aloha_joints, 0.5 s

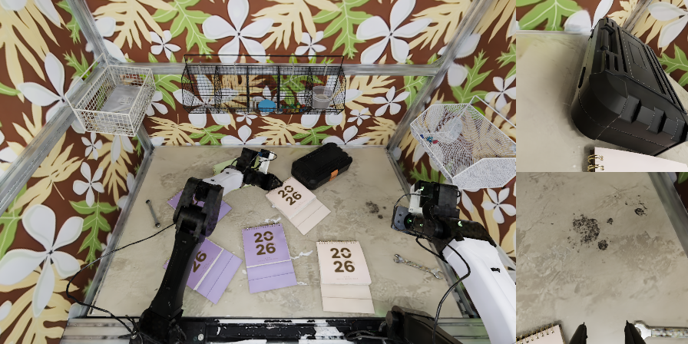R joints -12 61 49 -42 5 7, 275 -372 166, 53 -20 -83, -35 -94 0, 29. L joints -21 148 111 -12 43 1, 517 -24 20, 18 -81 -56, -70 -51 51, 27. Camera -45 62 795, 63 0 -78, 0 -100 0
[-0.374, 2.578, 1.937, -0.205, 0.750, 0.010, 0.28, -0.202, 1.068, 0.849, -0.737, 0.091, 0.124, 0.30]

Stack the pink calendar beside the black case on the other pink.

[-0.383, 2.575, 1.928, -0.255, 0.726, -0.004, 0.28, -0.202, 1.068, 0.849, -0.737, 0.091, 0.124, 0.30]
